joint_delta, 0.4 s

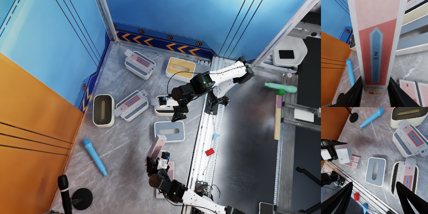R joints 36 76 84 -62 -8 19, 253 -95 270, 40 45 -80, 39 -87 -29, 92. L joints -14 67 42 -14 30 63, 303 146 169, 55 -64 -55, -80 -21 -55, 48. Camera 250 190 1299, 6 -28 -96, -98 -20 0

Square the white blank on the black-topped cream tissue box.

R369685584358555386501 L561613656147268594489
